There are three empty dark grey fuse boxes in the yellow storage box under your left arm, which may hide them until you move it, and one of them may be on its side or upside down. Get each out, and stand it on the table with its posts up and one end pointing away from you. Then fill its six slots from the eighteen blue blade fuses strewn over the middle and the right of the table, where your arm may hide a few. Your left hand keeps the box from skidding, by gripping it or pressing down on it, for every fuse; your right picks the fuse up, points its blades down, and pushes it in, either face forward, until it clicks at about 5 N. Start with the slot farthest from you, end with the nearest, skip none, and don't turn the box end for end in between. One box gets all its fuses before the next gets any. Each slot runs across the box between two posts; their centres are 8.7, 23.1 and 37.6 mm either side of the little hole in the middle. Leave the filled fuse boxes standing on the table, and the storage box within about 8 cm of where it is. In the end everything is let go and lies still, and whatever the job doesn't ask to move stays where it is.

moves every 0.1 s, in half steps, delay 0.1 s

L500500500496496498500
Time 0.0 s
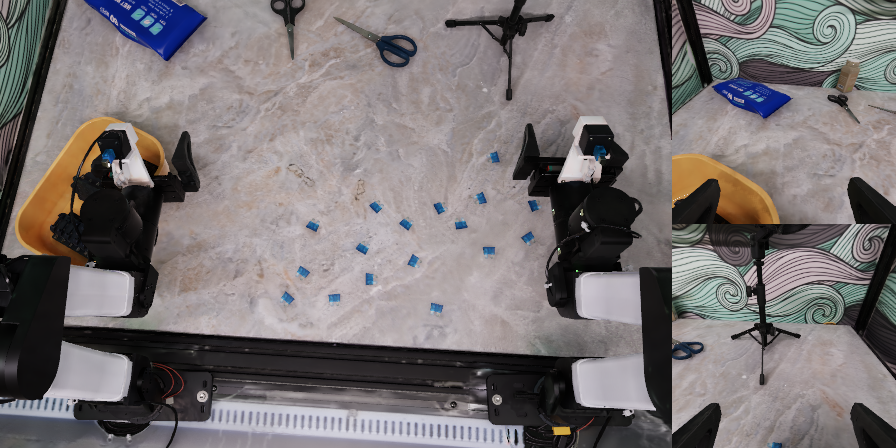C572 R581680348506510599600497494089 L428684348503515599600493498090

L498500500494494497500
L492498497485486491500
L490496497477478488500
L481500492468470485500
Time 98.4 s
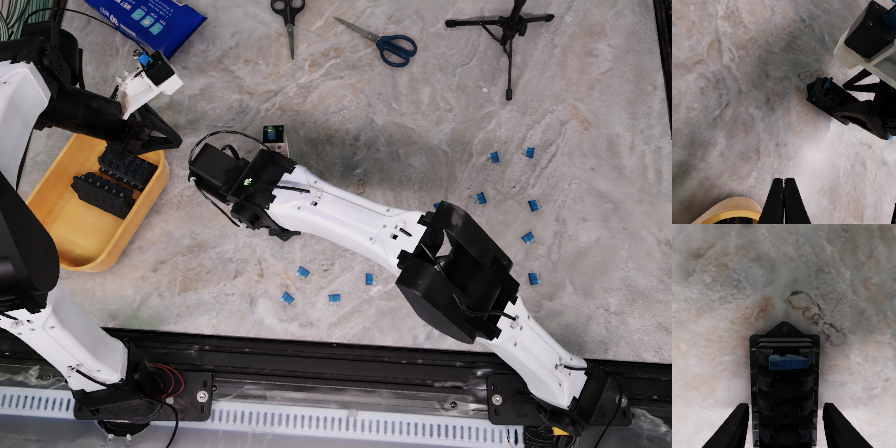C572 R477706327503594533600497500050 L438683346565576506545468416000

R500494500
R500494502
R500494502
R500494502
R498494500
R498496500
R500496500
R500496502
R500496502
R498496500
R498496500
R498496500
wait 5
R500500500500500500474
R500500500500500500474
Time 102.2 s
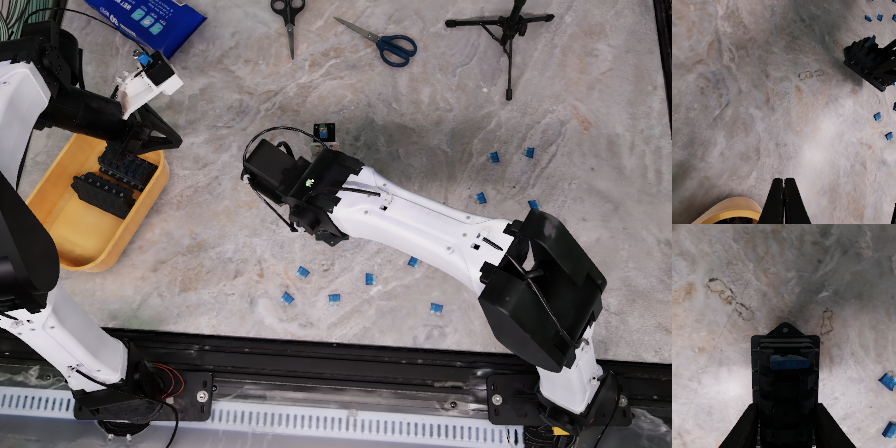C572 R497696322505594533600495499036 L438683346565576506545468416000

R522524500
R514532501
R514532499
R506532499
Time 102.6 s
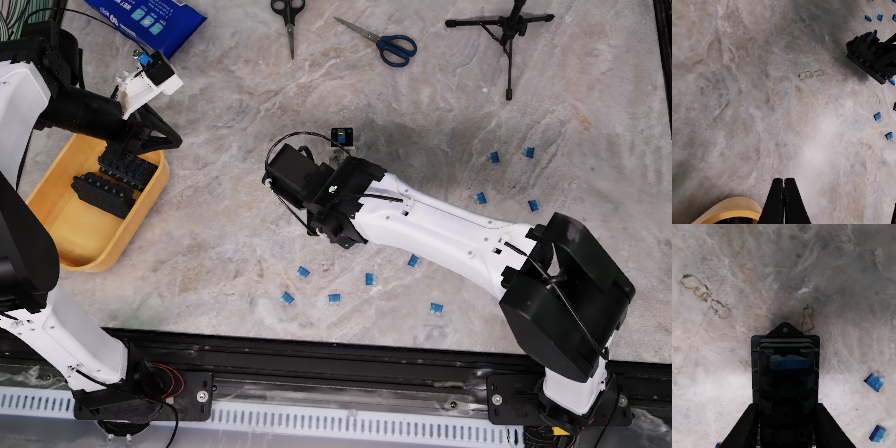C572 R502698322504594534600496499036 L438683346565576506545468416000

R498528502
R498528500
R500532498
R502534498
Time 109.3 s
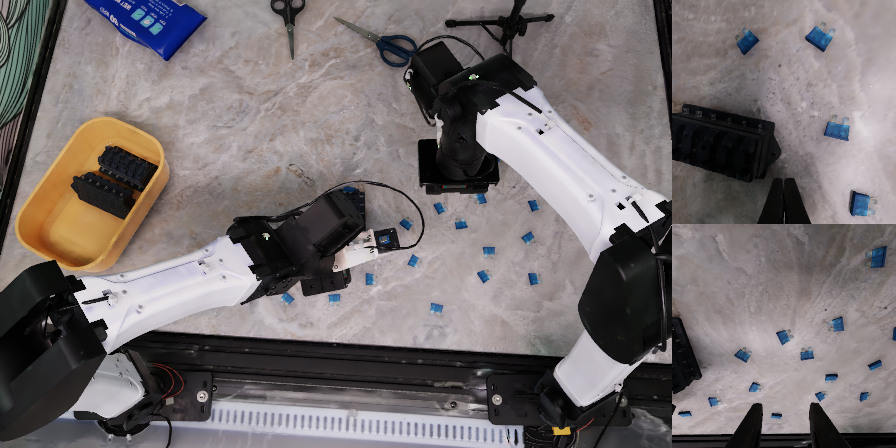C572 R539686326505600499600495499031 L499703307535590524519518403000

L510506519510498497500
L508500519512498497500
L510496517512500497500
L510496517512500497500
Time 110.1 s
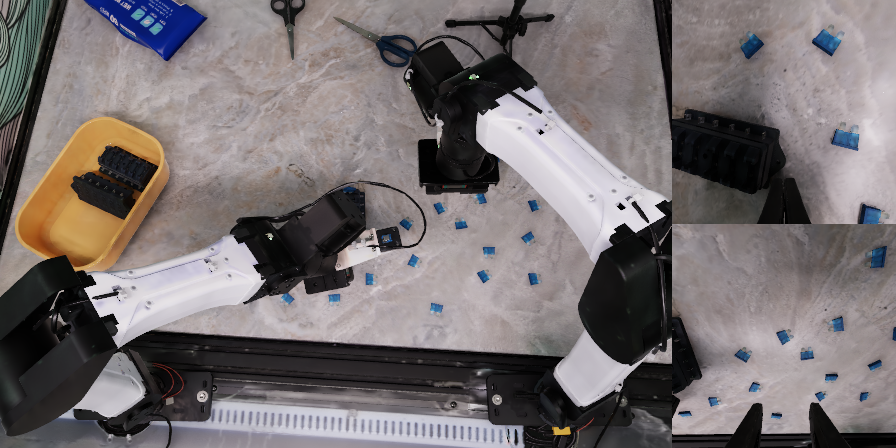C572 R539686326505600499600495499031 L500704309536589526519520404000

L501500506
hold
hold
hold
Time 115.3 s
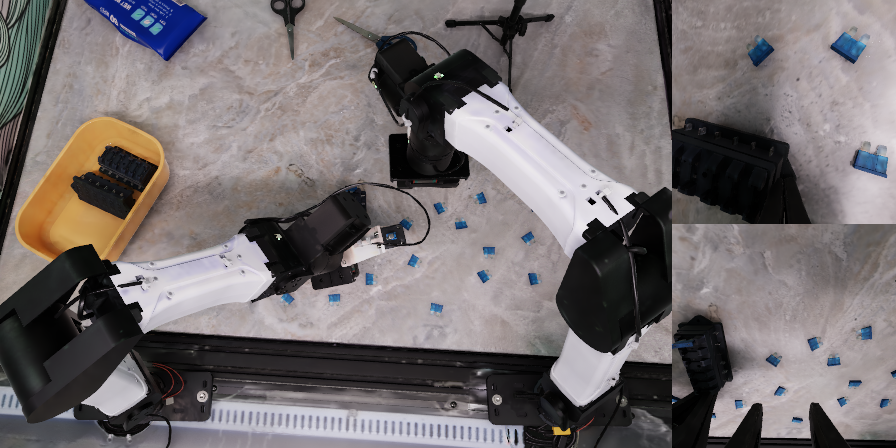C572 R528685328504600502600496501031 L502708312536588530520524405000

R413530511494504497500 L452546465484500522500
R434526505494504497500 L452546467484500522500
R440530502494504497500 L452546467484500522500
R448530501493504495500 L452546465484500522500
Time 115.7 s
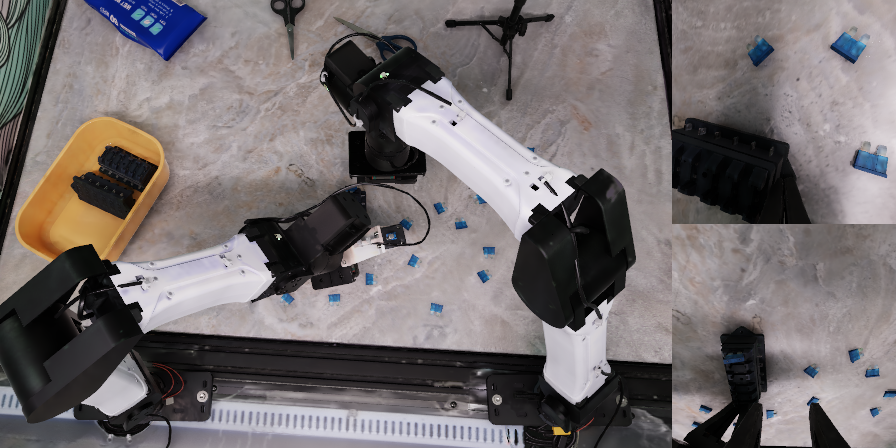C572 R515688331503600502600497501031 L502708312536588530520524405000

R446530505494504497500 L452546465484500522500
R448532501494502497500 L452546465484500522500
R463530496493502495500 L452546467484500522500
R472530497493502495500 L452546467484500522500
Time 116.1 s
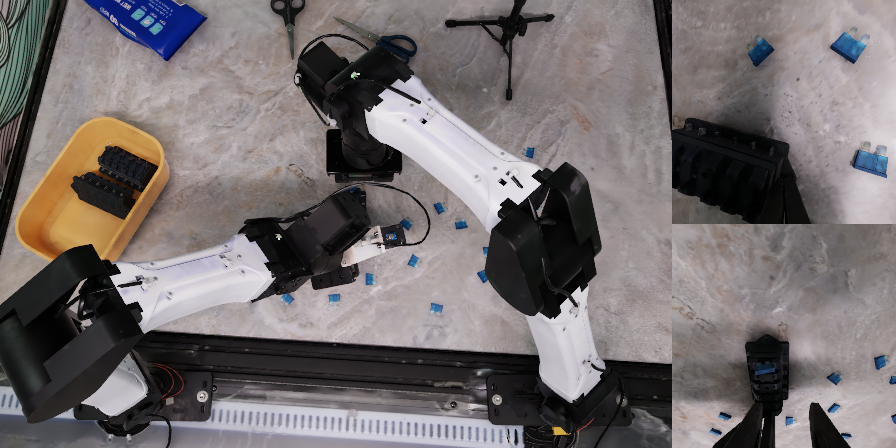C572 R508690332502600502600498500031 L502708312536588530520524405000

R476530496493502495500 L452546465484500522500
R478532498493502495500 L452546465484500522500
R480532496493500495500 L452546465484500522500
R481534496493500495500 L452546467484498522500
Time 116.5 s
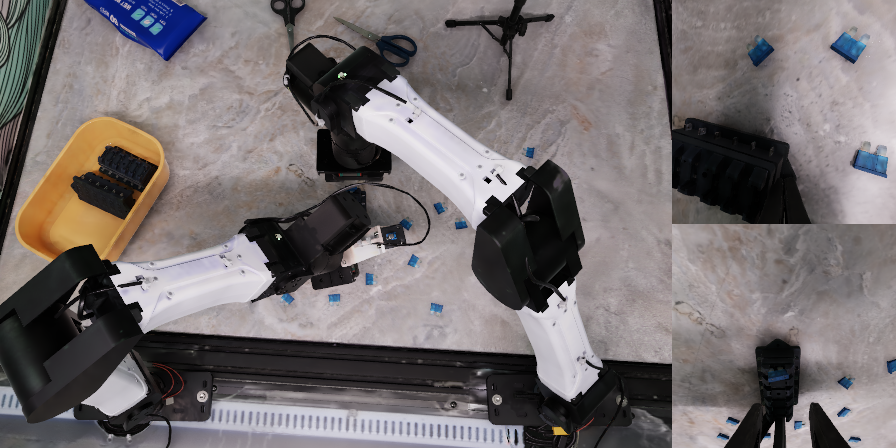C572 R505691333503600502600497499031 L502708312536588530520524405000

R483536496495500494500 L452546467484500522500
R485532495495500494500 L452546467484500522500
R487530495496500496500 L452546467484500522500
R485530495 L452546465484500522500
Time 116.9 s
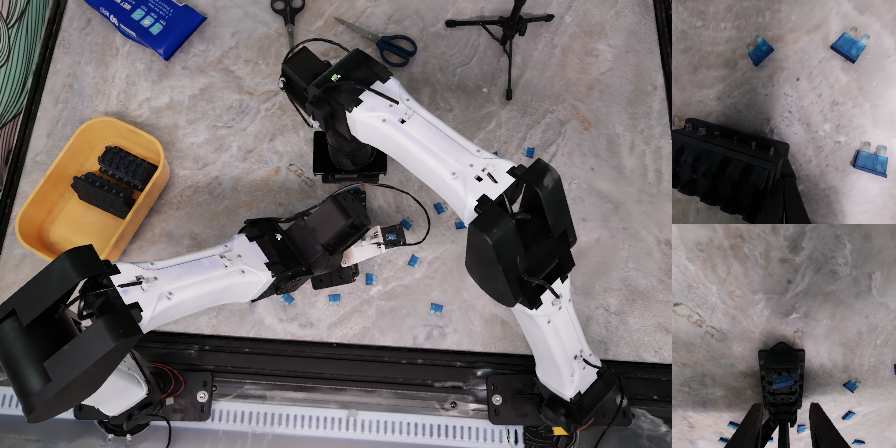C572 R504693333503600501600497499031 L502708312536588530520524405000

R488528497 L452546465484500522500
R488528497 L452546465484500522500
R489528495496500496500 L452546467484500522500
R489528495496500496500 L452546467484500522500
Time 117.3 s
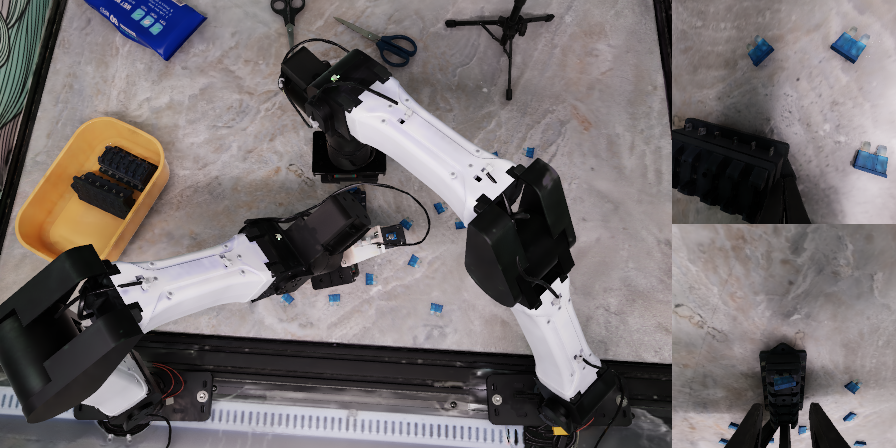C572 R504693333503600501600497499031 L502708312536588530520524405000

R489528495495500494500 L452546467484500522500
R489528495495500494500 L452546465484500522500
R490522497 L454546464484500522500
R496510496 L452546465484500522500
L452546467484500522500
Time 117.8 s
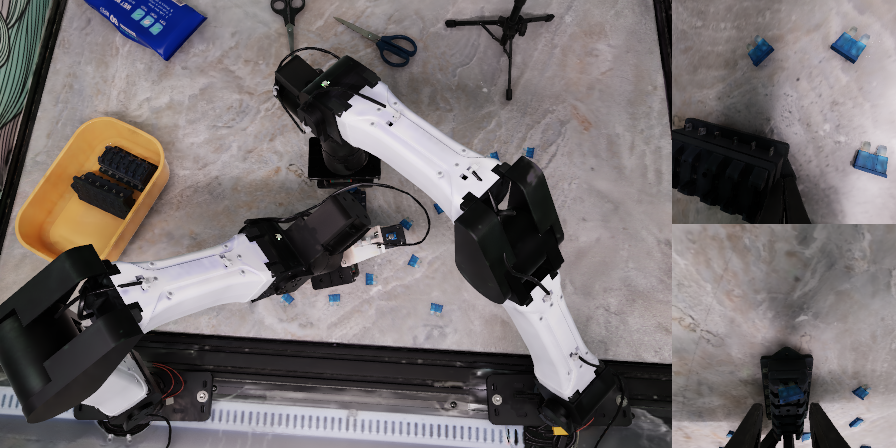C572 R502697333505600499600495499031 L502708312536588530520524405000

R502494502 L452546467484500522500
R502494502 L452546467484500522500
R502496500 L452546465484500522500
R504498500 L452546465484500522500
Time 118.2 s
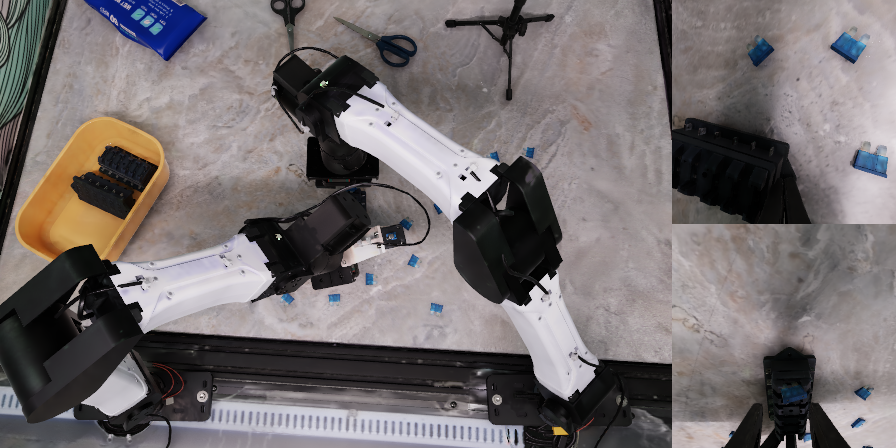C572 R502697333505600499600495499031 L502708312536588530520524405000

R504500500 L452546465484500522500
L452546467484500522500
L452546467484500522500
L452546465484500522500
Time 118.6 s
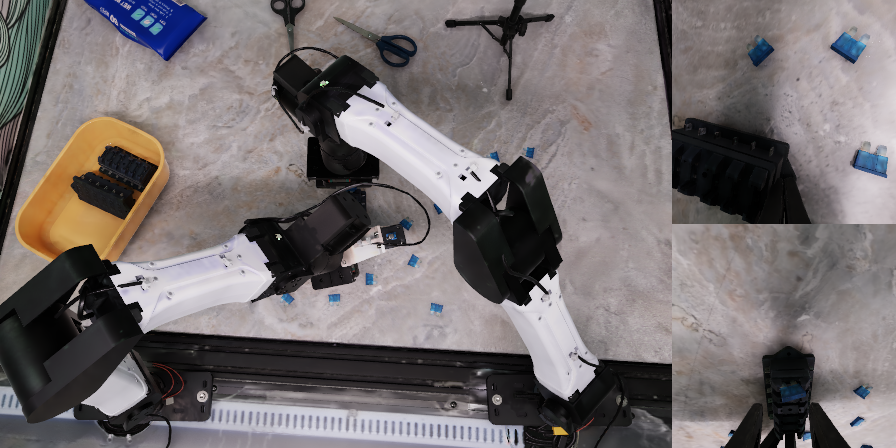C572 R502697333505600499600495499031 L502708312536588530520524405000

R504498500 L452546465484500522500
R504498500 L452546465484500522500
R506498499 L452546467484500522500
R508498499 L452546467484500522500
R508498499 L452546467484500522500
R508498497 L452546465484500522500
R506498497 L452546465484500522500
R504496498 L452546465484500522500
R502494502 L452546465484500522500
R500490502 L452546465484500522500
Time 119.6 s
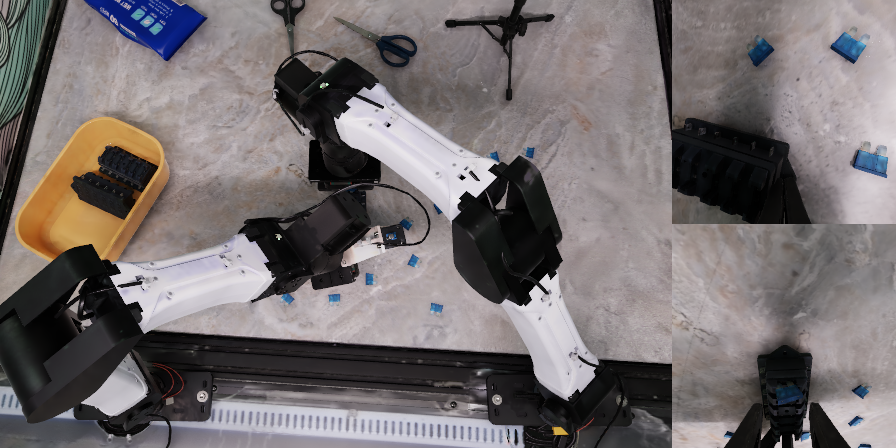C572 R503698332507600498600493499031 L502708312536588530520524405000

R500490502 L452546467484500522500
R498490502 L452546467484500522500
R496490504 L452546467484500522500
R498496502 L452546465484500522500
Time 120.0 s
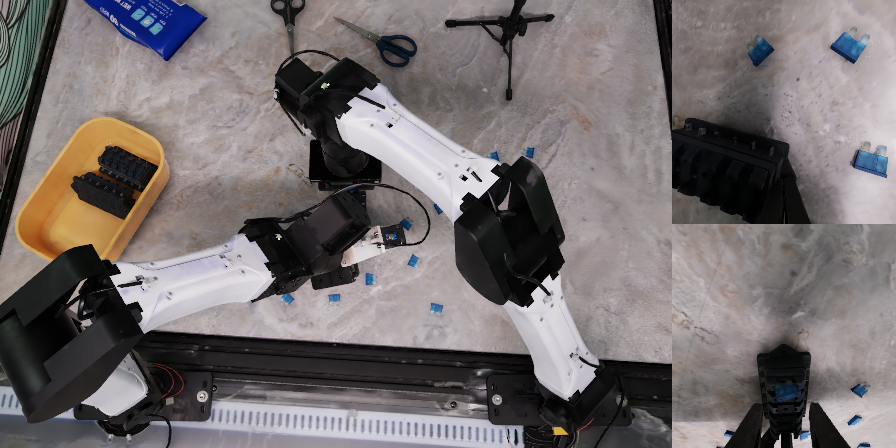C572 R503697332506600498600494499031 L502708312536588530520524405000

L452546465484500522500
L452546465484500522500
L452546467484500522500
L452546467484500522500
R500500502500498500479 L452546465484500522500
R502502502500498500479 L452546465484500522500
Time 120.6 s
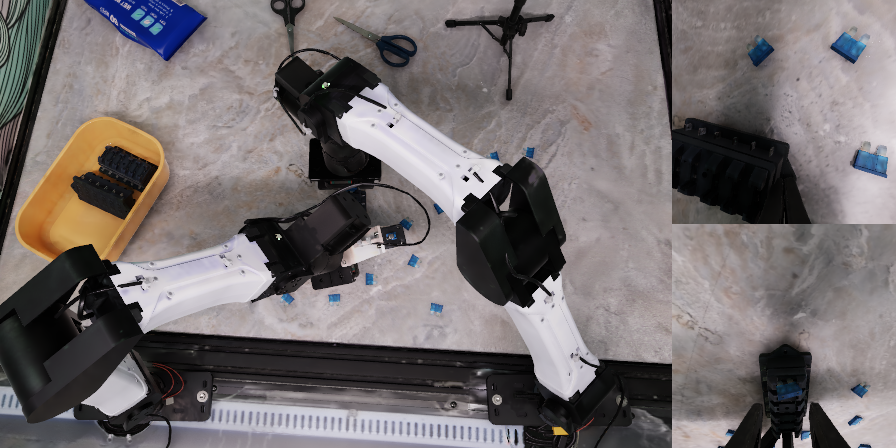C572 R503697332506600499600494499026 L502708312536588530520524405000

R504504502500500498486 L452546465484500522500
R504508504 L452546467484500522500
R504510502 L452546467484500522500
R504512502 L452546465484500522500
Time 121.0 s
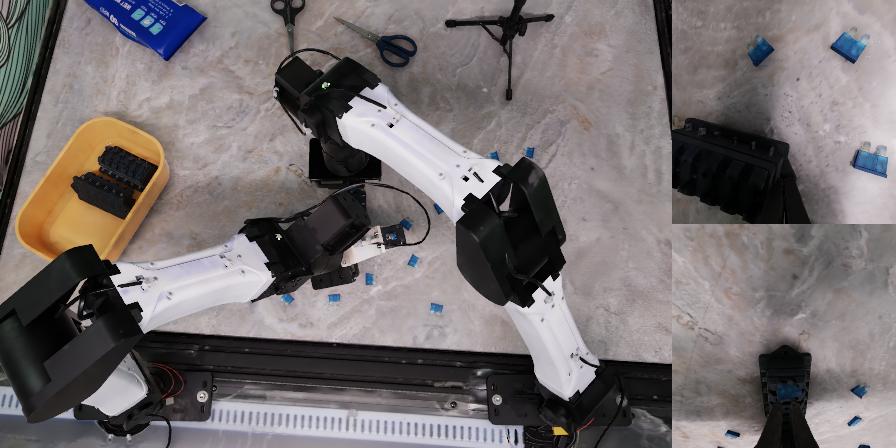C572 R503697332506600499600494499004 L502708312536588530520524405000

R504514500498500496500 L452546465484500522500
R504514500 L452546465484500522500
R504520500496500496500 L452546467484500522500
R506526497493500495500 L452546467484500522500
R509548491489500491500 L452546467484500522500
R513564487487500489500 L452546465484500522500
R513570485485500487500 L454546464484500522500
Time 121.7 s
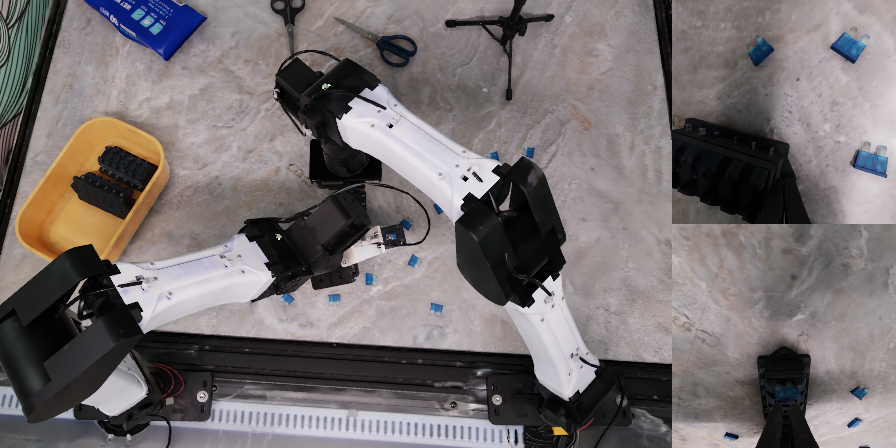C572 R503698332506600499600494499004 L502708312536588530520524405000

R515574484483500486500 L452546465484500522500
R513574485483500488500 L452546467484500522500
R514582483483500486500 L452546467484500522500
R516586480480500484500 L452546465484500522500
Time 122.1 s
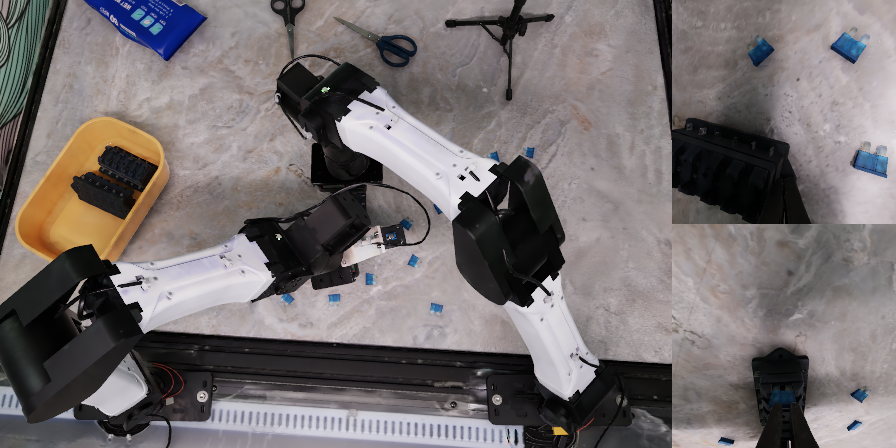C572 R504700332508600498600492499004 L502708312536588530520524405000

R518592478478500484500 L452546465484500522500
R518592478478500484500 L452546467484500522500
R520596476478500482500 L452546467484500522500
R520602474476500482500 L452546465484500522500
R521606472474500480500 L452546465484500522500
R521606472474500480500 L452546465484500522500
R521606472476500480500 L452546467484500522500
R521606472476500482500 L452546467484500522500
R521606472476500482500 L452546467484500522500
R523606472476500480500 L452546465484500522500
R525606469474500480500 L452546465482500522500
R525606469474500480500 L452546465482500522500
R523606470474500480500 L452546465484500522500
R523606470474500480500 L454546464484500522500
R525612469474500480500 L454546464482500522500
R525616467474500478500 L452546467484500522500
R527622465472500479500 L452546467484500522500
R528624463470500477500 L452546465484500522500
R530624463470500477500 L452546465484500522500
R528624463470500477500 L452546465484500522500
R528624463472500479500 L452546465484500522500
R528624463472500479500 L452546465484500522500
R528622463472500477500 L452546467484500522500
R527620465472500479500 L452546467484500522500
R529620465472500479500 L452546467484500522500
R528622463472500477500 L452546465484500522500
R529620465472500479500 L452546465482500522500
R516622476476500482500 L452546465484500522500
R509624485481502486500 L452546465484500522500
R501628492483500490500 L454546464484500522500
R503628492483500490500 L452546465484500522500
R498630496485500491500 L452546467484500522500
R494630501487500493500 L452546467484500522500
R488630505489500495500 L452546467484500522500
R485632510492500497500 L452546465484500522500
R481632514494500499500 L452546465484500522500
R478632518494500501500 L452546465482500522500
R476632518 L452546467484500522500
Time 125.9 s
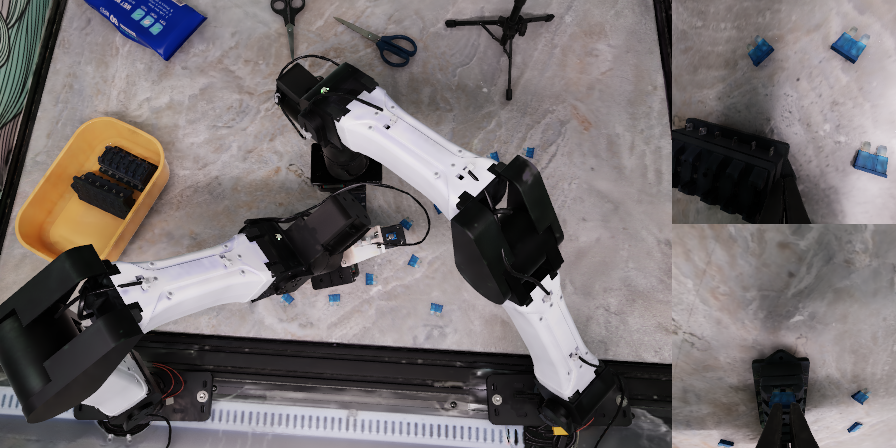C572 R504700332508600498600492499004 L502708312536588530520524405000

R478632518 L452546465484500522500
R478632518 L454546464484500522500
R478632518 L452546465484500522500
R478632518 L452546467484500522500
R478632518 L452546467484500522500
R476632518 L452546467484500522500
R478632518 L452546465484500522500
R478632518 L452546465484500522500
R476634518 L452546465484500522500
R476638518 L452546465482500522500
R476638518 L452546467484500522500
R476636518 L452546465484500522500
R476636518 L454546464484500522500
R476636518 L452546465484500522500
R478630518 L452546467484500522500
R477628516 L452546467482500522500
R477628516 L452546465482500522500
R477628516 L454546464482500522500
R479614514 L454546464482500522500
R481598514 L454546464482500522500
R485570510498500502500 L454546464482500522500
R489540507 L454546464482500522500
R490518505500500504500 L454546464482500522500
